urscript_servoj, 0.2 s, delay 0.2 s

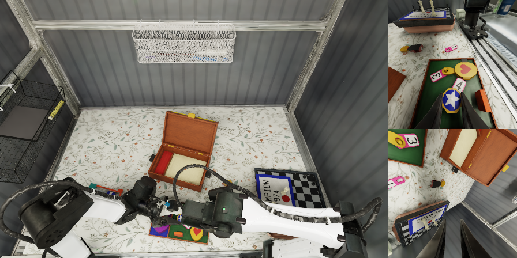R joints 74 72 61 -77 48 -26, 169 -149 197, 72 -17 -68, 70 26 67, 27. L joints -42 96 24 26 46 38, 149 0 34, -13 -86 -49, -99 17 -3, 33. Camera -122 -49 882, 63 -1 -77, -2 -100 0
servoj([1.2979, 1.2519, 1.0582, -1.3494, 0.8346, -0.4611]) # right
rq_move(183) # right
servoj([-0.7395, 1.6716, 0.4264, 0.4604, 0.8106, 0.6614]) # left
rq_move(167) # left

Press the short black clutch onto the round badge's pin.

rq_move(185) # right
servoj([-0.7375, 1.6692, 0.4131, 0.4643, 0.8252, 0.6620]) # left
rq_move(127) # left
